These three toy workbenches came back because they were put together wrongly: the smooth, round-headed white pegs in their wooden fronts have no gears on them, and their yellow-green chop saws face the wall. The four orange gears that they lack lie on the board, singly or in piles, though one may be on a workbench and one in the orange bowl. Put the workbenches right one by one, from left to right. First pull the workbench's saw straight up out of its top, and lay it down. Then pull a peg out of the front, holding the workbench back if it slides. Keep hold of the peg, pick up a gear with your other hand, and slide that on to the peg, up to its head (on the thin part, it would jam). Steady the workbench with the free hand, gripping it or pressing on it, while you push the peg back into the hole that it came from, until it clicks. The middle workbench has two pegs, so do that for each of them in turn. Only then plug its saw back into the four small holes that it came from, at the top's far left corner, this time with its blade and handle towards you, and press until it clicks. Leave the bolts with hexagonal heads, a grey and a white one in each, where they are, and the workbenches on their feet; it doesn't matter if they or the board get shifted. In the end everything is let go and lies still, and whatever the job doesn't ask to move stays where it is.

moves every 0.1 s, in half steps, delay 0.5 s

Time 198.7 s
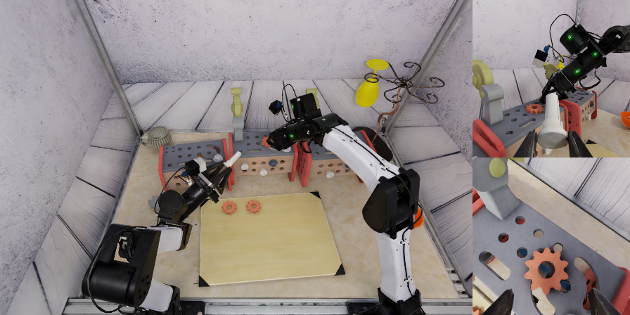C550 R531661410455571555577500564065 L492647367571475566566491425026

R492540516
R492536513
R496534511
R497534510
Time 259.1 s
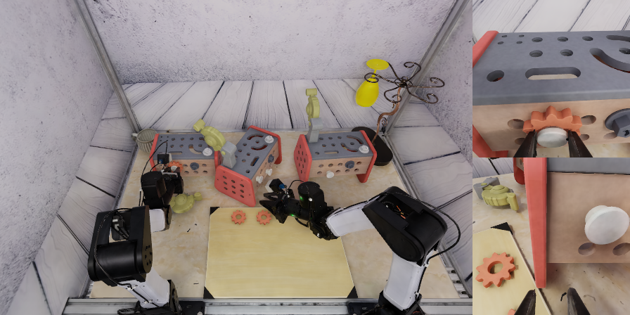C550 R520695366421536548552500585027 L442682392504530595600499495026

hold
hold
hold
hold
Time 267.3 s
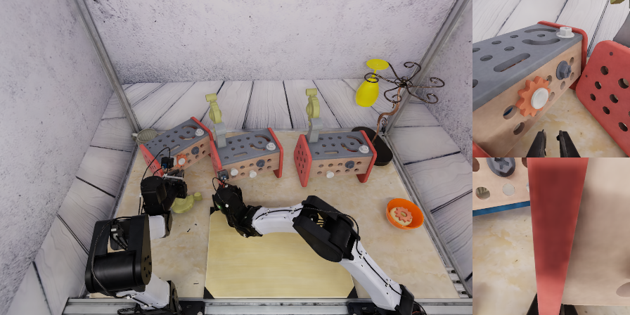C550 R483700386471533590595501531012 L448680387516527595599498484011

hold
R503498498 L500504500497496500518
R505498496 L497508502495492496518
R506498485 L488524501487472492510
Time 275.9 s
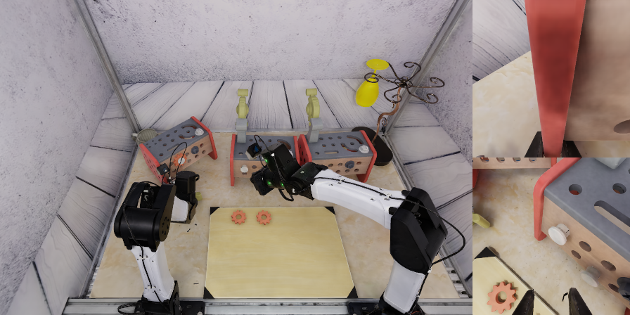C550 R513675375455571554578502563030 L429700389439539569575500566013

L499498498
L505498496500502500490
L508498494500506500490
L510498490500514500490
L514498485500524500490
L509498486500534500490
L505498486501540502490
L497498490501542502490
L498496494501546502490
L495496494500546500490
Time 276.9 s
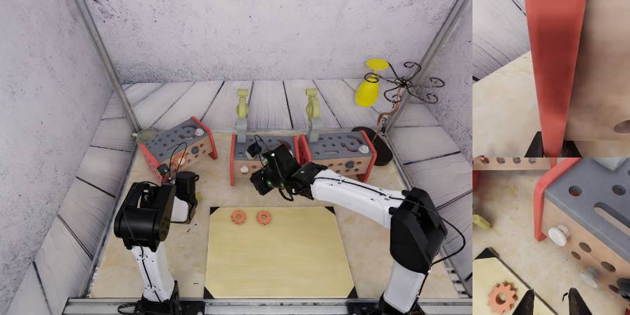C550 R513674376455571555578502563030 L430700389441538571577500564012

L494498495500546500490
L494498495500546500490
L499498496501548502490
L505498496501550502490
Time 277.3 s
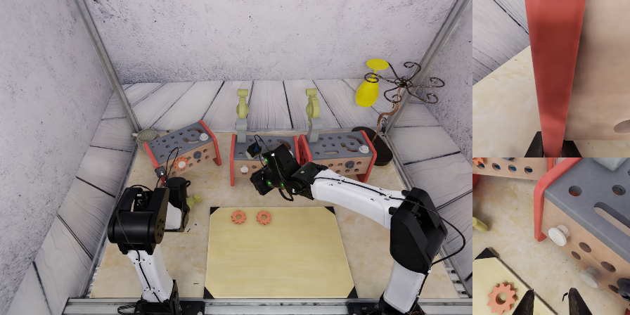C550 R513674376455571555578502563030 L428700388454538580587500550013

L509498498501552502490
L513498500501554502490
L519498506501556502490
L524498509501554502490
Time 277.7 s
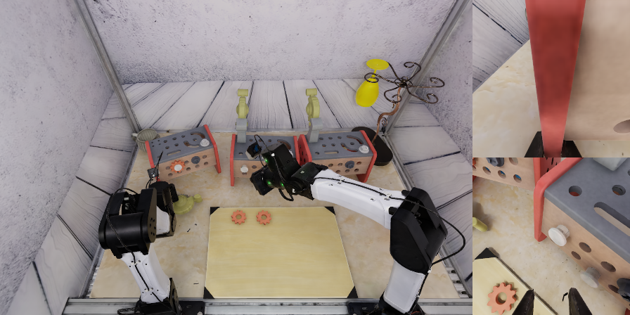C550 R513674376455571555578502563030 L423700388469538587594500534013

L531498512501552502490
L536498508503544500490
L539498506503538500490
L542498503503532500490
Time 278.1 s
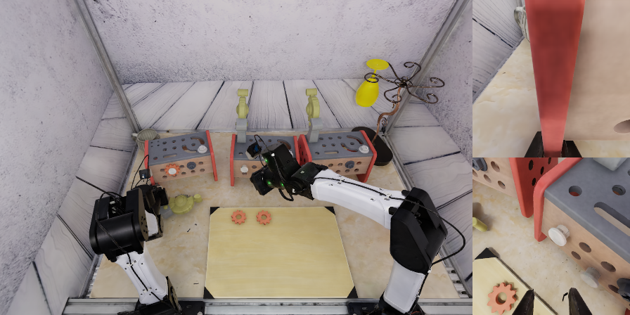C550 R513674376455571555578502563030 L419700387483539591598500519013

L540498503503526500490
L538498501503524500490
L536498501503522500490
L536498501503520500490
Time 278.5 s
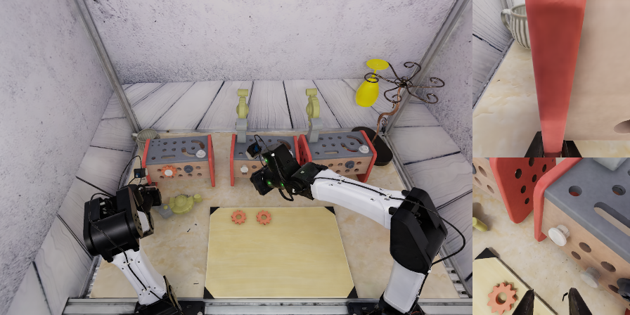C550 R513674376455571555578502563030 L417700388493539592600500508013

L530498500502518499490
L523498501502512499490
L516498501502508499490
L508498501
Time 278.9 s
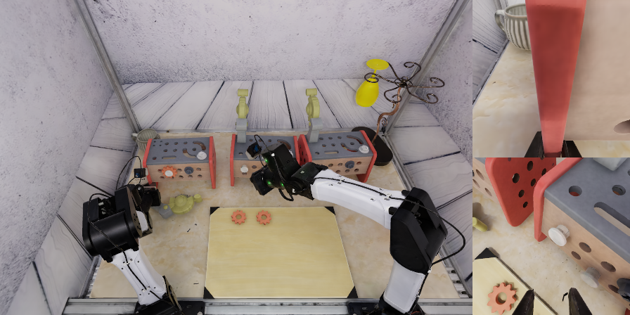C550 R513674376455571555578502563030 L417700388497539592600500504013

L506496501
hold
hold
hold
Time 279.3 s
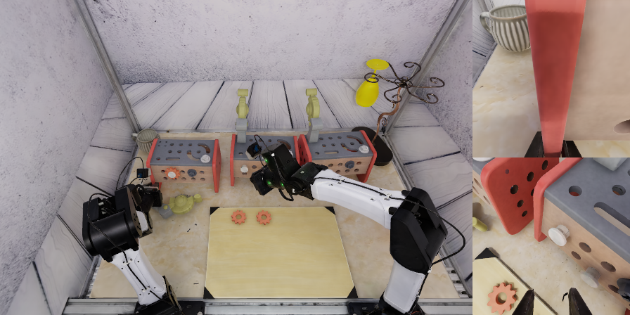C550 R513674376455571555578502563030 L421700388503538592600500497013

L497498500
L496498498
L496498498
L497498500
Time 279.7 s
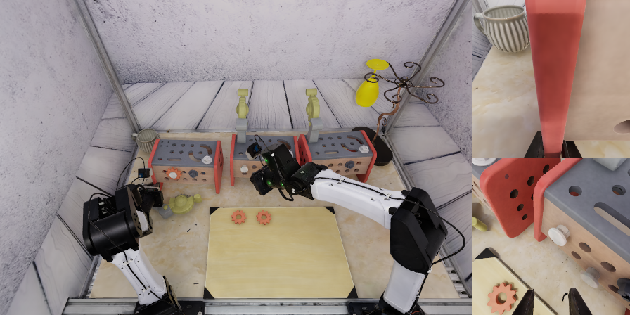C550 R513674376455571555578502563030 L422700388505538592600500494013

L496498501
L496498501
L496498498
L498498497
L503498490500492500490
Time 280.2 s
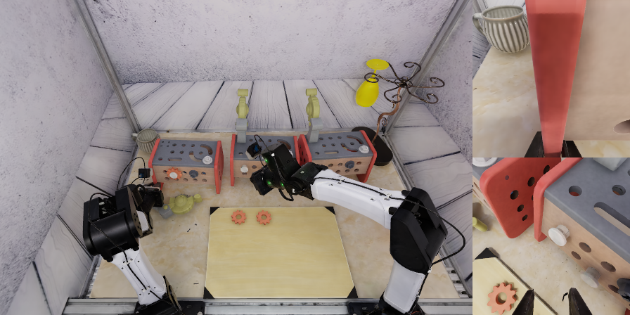C550 R513674376455571555578502563030 L422700388506538592600500494013

L506498485500488500490
L511498477500484500490
L513498473499482498490
L507498475499484498490
L500498480497484500490
L493498488499488498490
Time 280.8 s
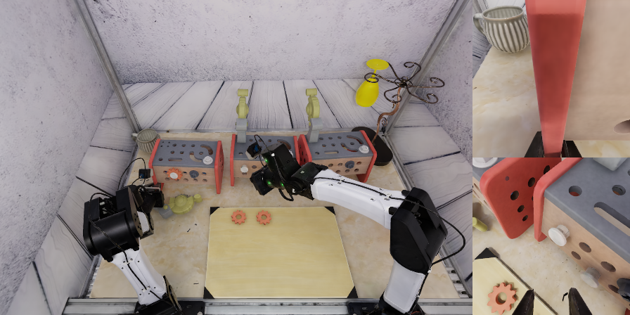C550 R513674376455571555578502563030 L423700387504537593600500496013

L490498493499490498490
L488496494499492498517
L488496494499492498517
L488490484498492501514
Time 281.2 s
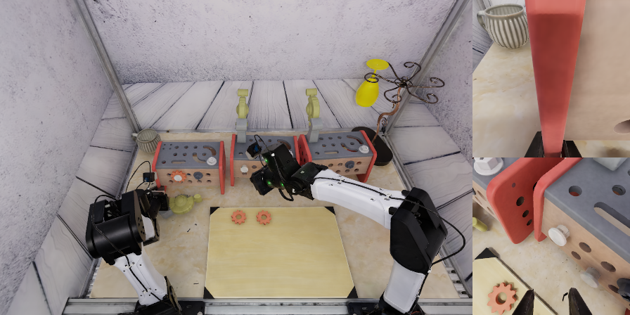C550 R513674376455571555578502563030 L427700384499537593600500501013

L487486475500492503500
L478474464498494504500
L469470458495494504500
L451456464488496504500
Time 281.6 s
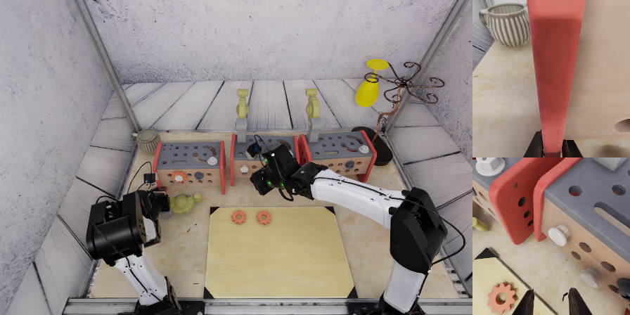C550 R513674376455571555578502563030 L427700383499537593600498502028

L436452468481498504500
L426444490475504503500
L424438512472508503500
L435446546468512501500
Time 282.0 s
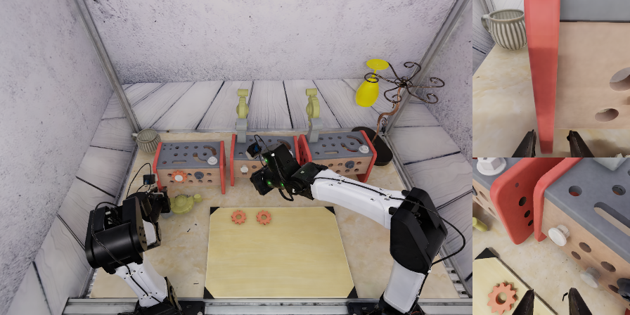C550 R513674376455571555578502563030 L428694380499534594600498502028

L447458567464512499500
L462482596460512497500
L469508610459510495500
L484530616459510495500
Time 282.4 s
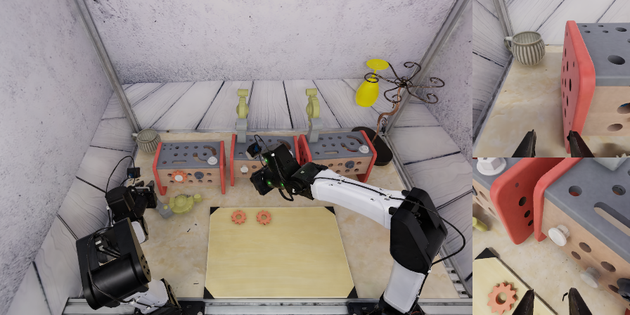C550 R513674376455571555578502563030 L417679380498534594600502501028

L489536616460510497500
L484544609463508500500
L480550604464506502500
L485566594464504502500
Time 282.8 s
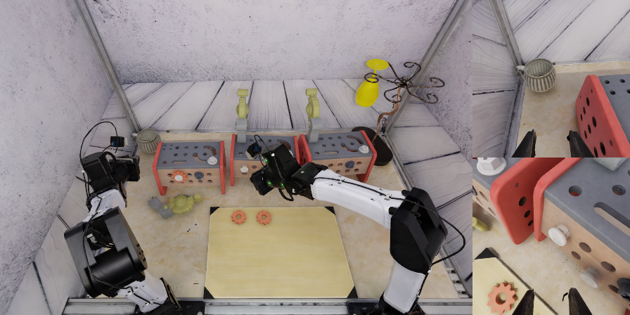C550 R513674376455571555578502563030 L409665395503539592600504495028

L490580587464506502500
L496592568467504502500
L496596555468504504500
L495596531472500503500
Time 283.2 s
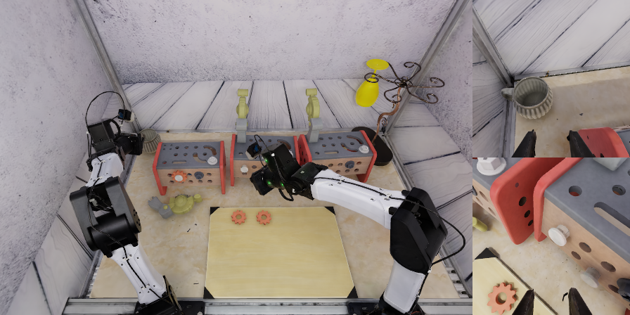C550 R513674376455571555578502563030 L409664419513547587599502485028

L488586521476498505500
L486578508480496503500
L482568506484494505500
L481556502486494505500
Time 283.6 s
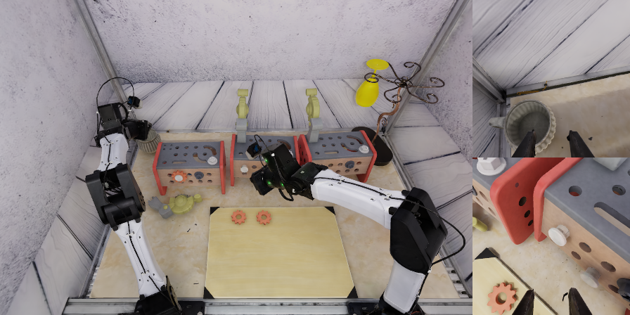C550 R513674376455571555578502563030 L410670437518554582598500479028

L482548499488494507500
L479538498489494506500
L476532495489494506500
L477530492491494504500
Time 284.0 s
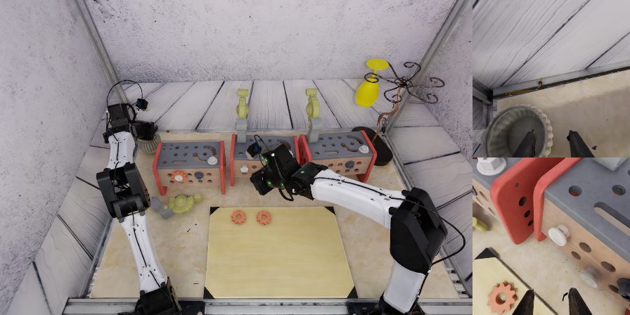C550 R513674376455571555578502563030 L412679443520558579597498476028

L478532491489494506500
L477534489489494506500
L477534489489494506500
L480530490491494504500
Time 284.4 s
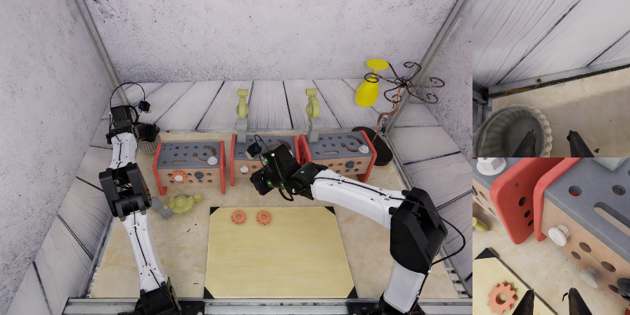C550 R513674376455571555578502563030 L413682444520559578597498476028

L484526492491496502500
L491516494494498502500
L495506496
L494496499
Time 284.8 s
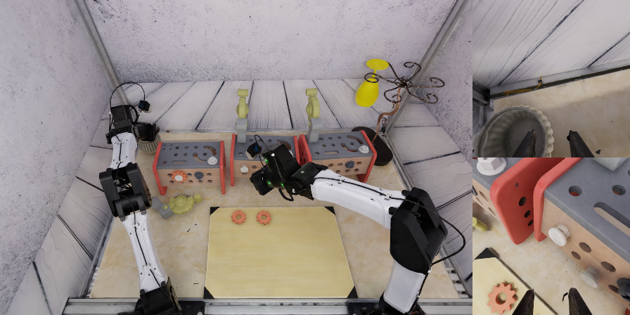C550 R513674376455571555578502563030 L412682444519560578597499477028

L496490501
L497490502
L497492502
L498492501
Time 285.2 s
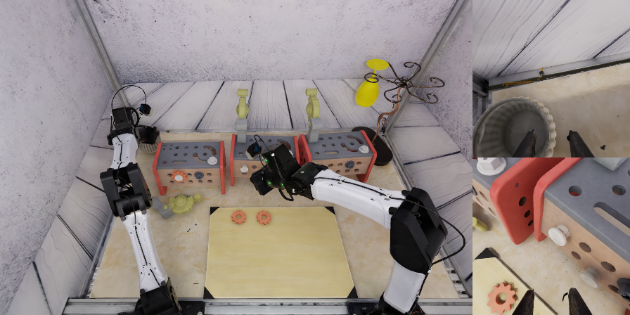C550 R513674376455571554578502563030 L412687443518564575598499478028

L497494500
L497496500
L500496500
L501496502
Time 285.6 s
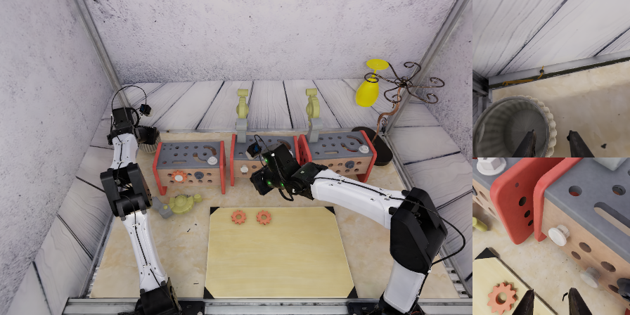C550 R513674376455571554578502563030 L411687443517564575598499478028

L503496500
L503496500
L503496500
L503496500
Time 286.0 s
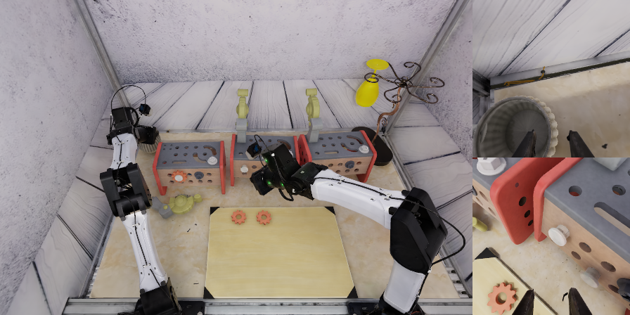C550 R513674376455571554578502563030 L411686443517564575598500478028

L503496500
L503496500
hold
L501500502
L502502503
L503510508
L502518513
L503528518
L504538522
L504546519
L505546516
L505536514
L505526514
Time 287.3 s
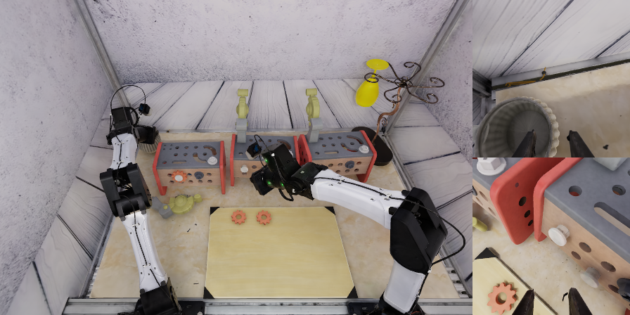C550 R513674376455571554578502563030 L410686444517563576598500478028

L504518512
L506514511
L506516508500500500472
L506516508499500498472
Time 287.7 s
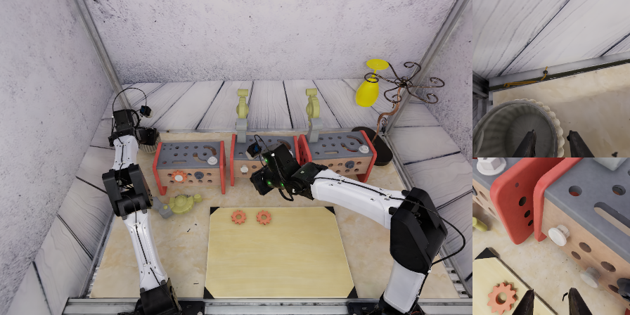C550 R513674376455571554578502563030 L410691446517563575598500478028

L506518508499500498490
L505524504
L506528501
L506522498
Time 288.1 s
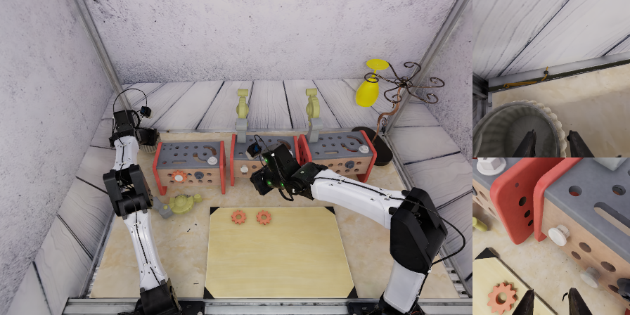C550 R513674376455571554578502563030 L410691446517563576598500478011

L506522498
L505522496494500499500
L504520495494498499500
L504520495494498499500
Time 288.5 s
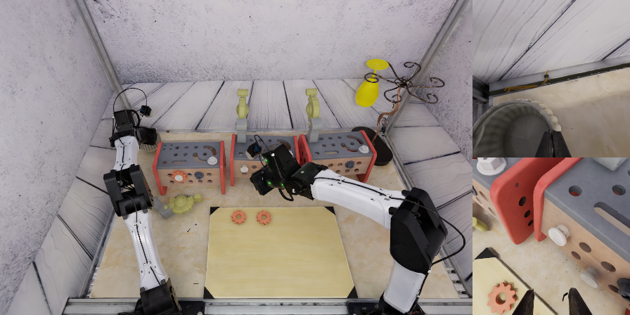C550 R513674376455571554578502563030 L410691447517561577598501478000

L501520494493498498500
L502520493493500498500
L500520493493500498500
L500518493493500498500
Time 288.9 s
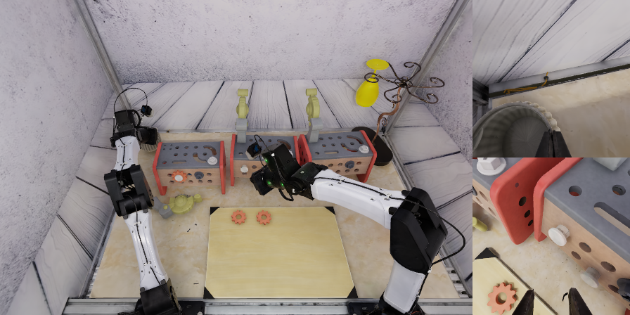C550 R513674376455571554578502563030 L410691448517561578598501478000

L500518493494500499500
L501518492494500499500
L501518492494500499500
L501518492494500499500
L501518492493500498500
L501516492493500498500
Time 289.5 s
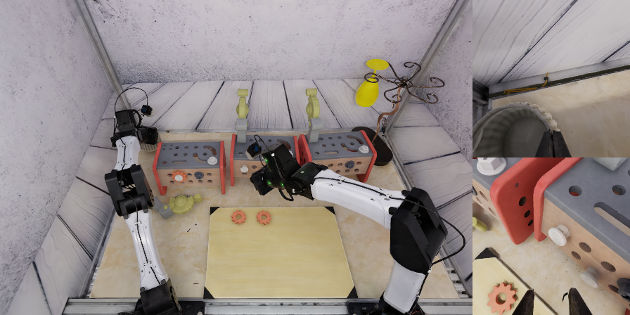C550 R513674376455571554578502563030 L410691448516561578598501478000

L501516492493500498500
L500514493
L501514494
L501514494
L501514494
L501514494
L501514494
L501514494
L501514494
L501514494
L501514494
L500510493
L500506493
L499494488
L498482484
L494470475494498499500
L491456467494496499500
L483448450494486499500
L473440440498478501500
L450438433504464505500
L423388453524454512500
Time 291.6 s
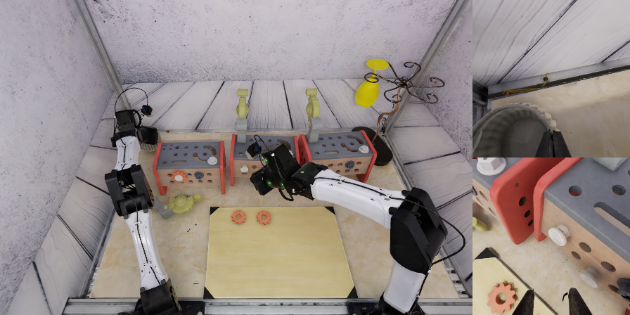C550 R513674376455571554578502563030 L411691448517561578598501478000

L399334488547444523500
L385302520564436530500
L391332544568434532500
L399368562567432530500
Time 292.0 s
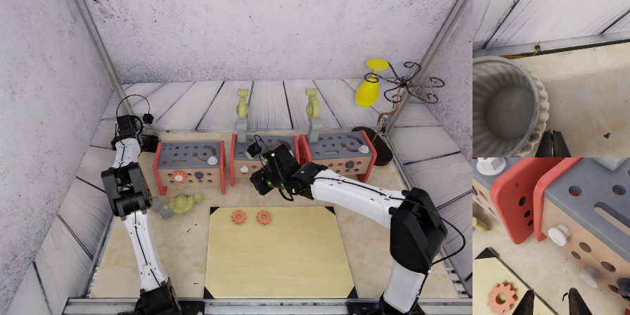C550 R513674376455571554578502563030 L412702436516574566598493484000

L409390582566438526500
L414398599568442524500
L432406603564454522500
L446414595556464518500
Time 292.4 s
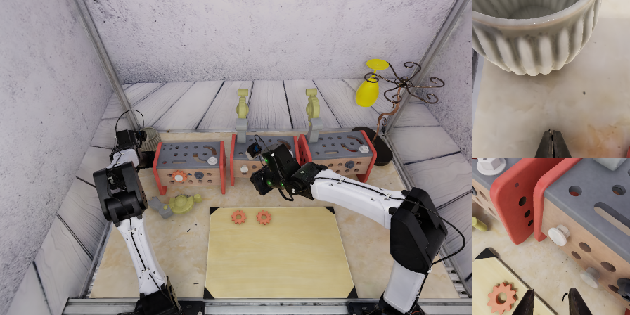C550 R513674376455571554578502563030 L403708421495580560599497513000

L461416571544476512500
L469418553537484510500
L475418541530490507500
L480418537529494509500
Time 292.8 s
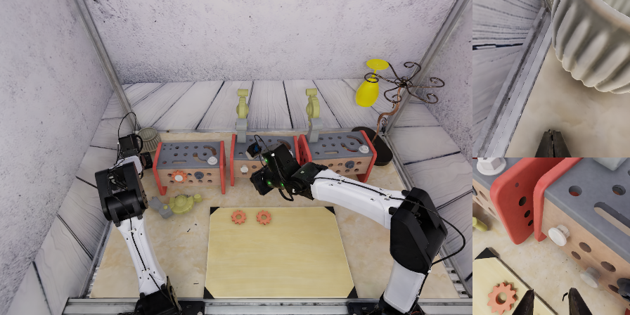C550 R513674376455571554578502563030 L393711426470570565592503539000

L483418538528496507500
L483418538526498508500
L485420536526498508500
L485420534526500508500
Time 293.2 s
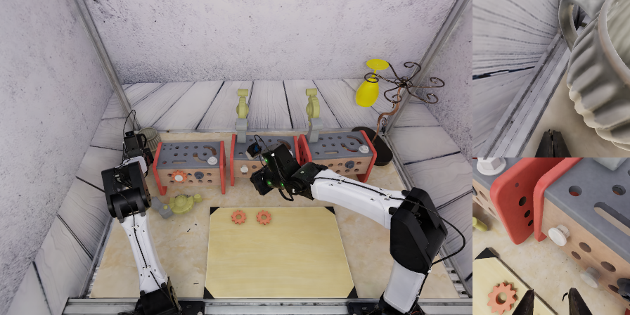C550 R513674376455571554578502563030 L391711431462564567588502548000

L487428530523500508500
L491436524520500507500
L493446518516500505500
L496458511511500504500
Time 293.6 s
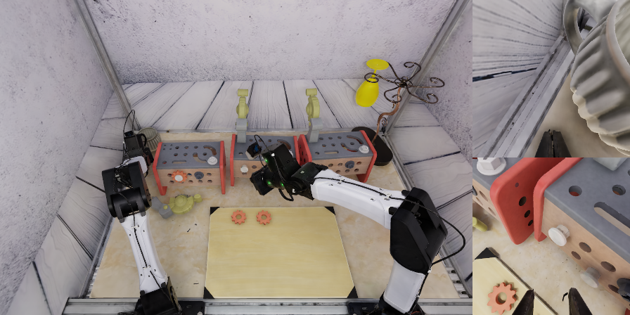C550 R513674376455571554578502563030 L390710432461563567587501549000

L498468507507500502500
L500472503
L498476501
L498478501
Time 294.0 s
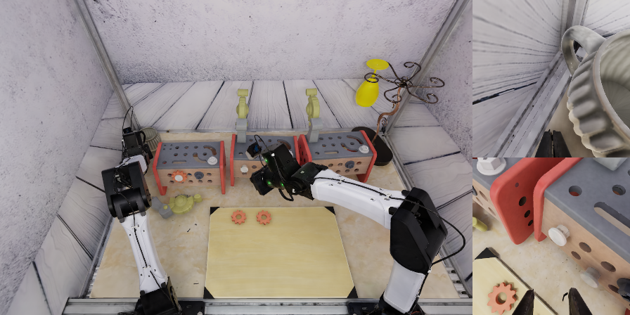C550 R513674376455571554578502563030 L389706434460558571587500549000

L500486500
L502496499
L502504499
L500508497
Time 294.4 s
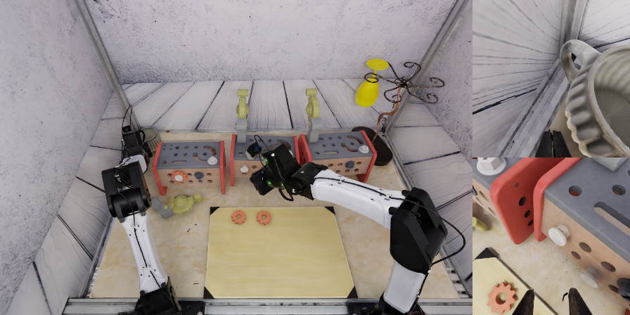C550 R513674376455571554578502563030 L388704435459556572587500549000

L500508497
L500508497
L502508499
L502508499
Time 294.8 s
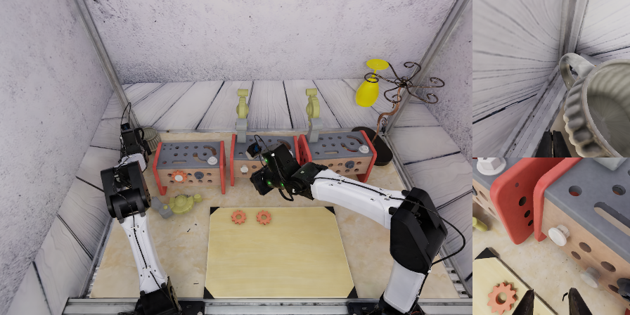C550 R513674376455571554578502563030 L388700436459554573587499549000

L502508499
L500506497
L500506497
L500508500
L500510500
L498516504
L497520510
L495528514
L495540516496498498500
L496562515493498498500
L500582513489498496500
L507586510486502495500
L514576509486504495500
L521562512486508495500
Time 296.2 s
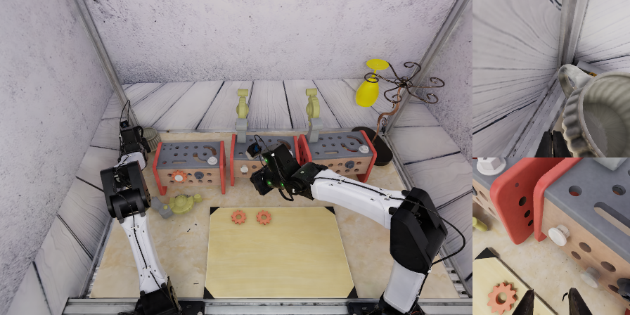C550 R513674376455571554578502563030 L388697438458552575587499549000

L528554514489512496500
L533554518489516496500
L536562515486518495500
L538566517484522495500
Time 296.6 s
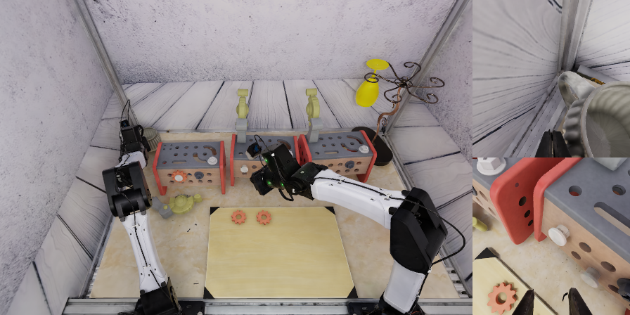C550 R513674376455571554578502563030 L386700440458552575587499550000

L542568516484526495500
L544566515484528495500
L542568513484530495500
L535568507485526494500
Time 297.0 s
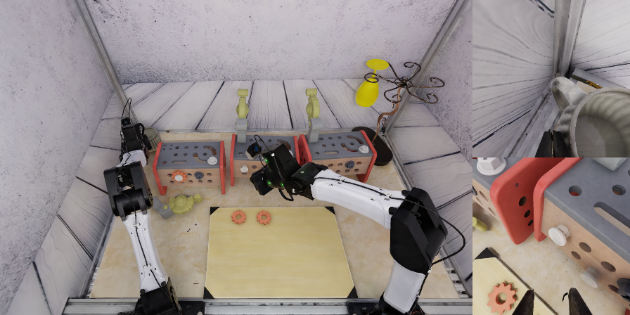C550 R513674376455571554578502563030 L387698443459551576588498548000

L526568501486524495500
L518568494486520495500
L511568492486516495500
L511568492488512494500
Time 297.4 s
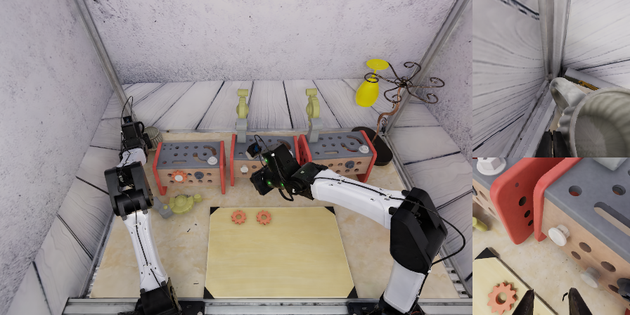C550 R513674376455571554578502563030 L389698445464552578591500542000

L511566492488510494500
L511566492488508494500
L511566492488508494500
L511566492488508494500
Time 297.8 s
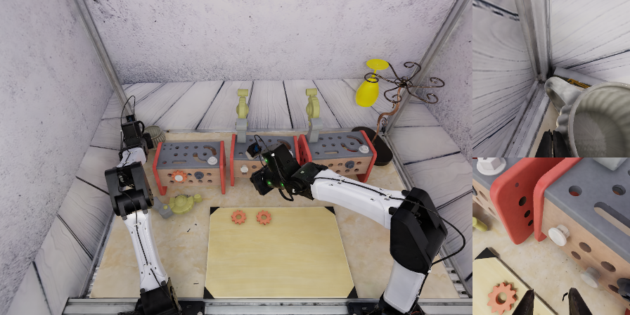C550 R513674376455571554578502563030 L392698446471553580594500534000

L511566492488506494500
L510564493489506496500
L510552493490504497500
L508530494493504498500
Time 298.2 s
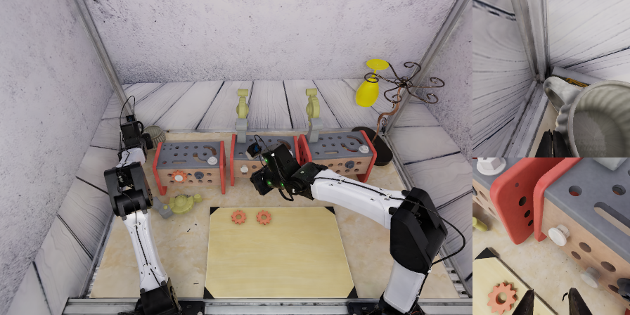C550 R513674376455571554578502563030 L392698446472553580594500533000

L505508496
L500494500
L500492503
L498492501
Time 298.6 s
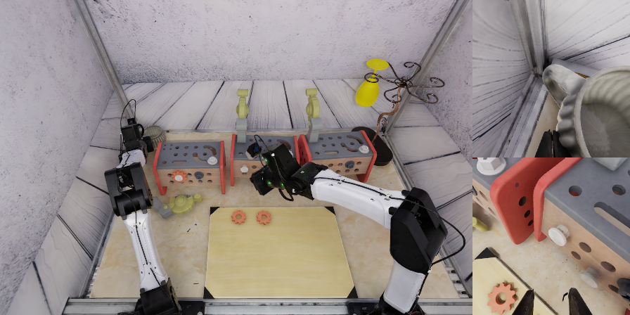C550 R513674376455571554578502563030 L392704446475556579595499531000

L498492501
L498492501
L498492501
L498492501
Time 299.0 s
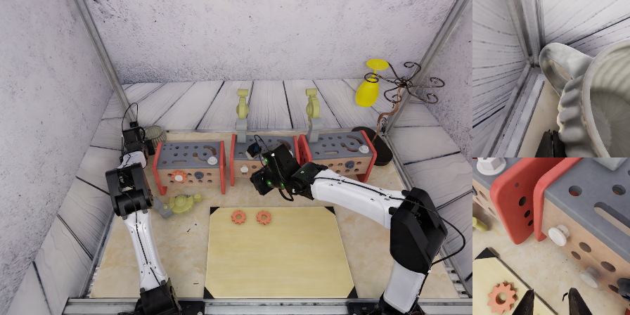C550 R513674376455571554578502563030 L393707445477559578596499529000

L498492501
L500492503
L500492503
L496492505504500502500
L494492505
L488488511510502503500
L484486519514506505500
L482486526515506504500
L483490530514508505500
L487496530511506504500
L492498526507504502500
L502500519
L511500514503504500500
L516502505
L520502500500504500500
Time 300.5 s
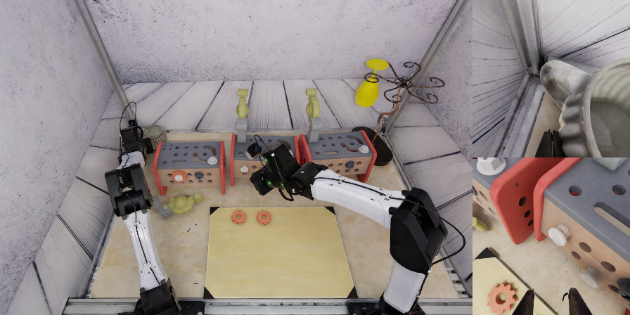C550 R513674376455571554578502563030 L392705448479554582597499526000

L526502495
L533500491
L537480493501504502500
L538458497505504504500
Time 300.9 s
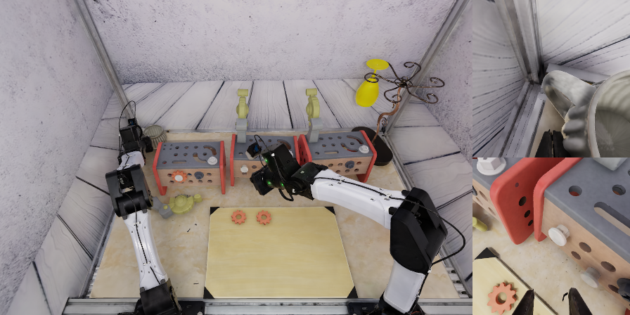C550 R513674376455571554578502563030 L391705449479552583597499525000

L538458494504504502500
L538456494505504504500
L531454495507502502500
L527454493507502502500
